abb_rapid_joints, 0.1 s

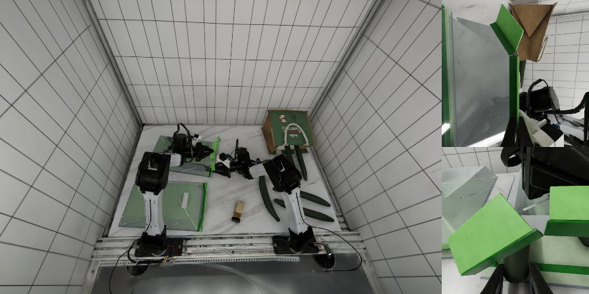R joints 28 133 69 36 -54 -19, 385 62 26, 6 96 -29, 99 -8 -6, 27. L joints -9 123 70 24 65 -58, 454 79 98, 22 -95 -21, -3 -22 97, 1. Camera -137 67 909, 61 -4 -79, -2 -100 3
T_ROB_R: MoveAbsJ [28.1,133.3,69.2,36.4,-53.9,-19.2], vmax, fine, tool0;
T_ROB_R: g_MoveTo 27.1;
T_ROB_L: MoveAbsJ [-9.0,123.2,69.5,24.1,64.7,-57.9], vmax, fine, tool0;
T_ROB_L: g_MoveTo 0.9;

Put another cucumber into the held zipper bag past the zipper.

T_ROB_R: MoveAbsJ [31.7,141.2,79.9,45.5,-49.6,-10.7], vmax, fine, tool0;
T_ROB_R: g_MoveTo 21.1;
T_ROB_L: g_MoveTo 0.0;
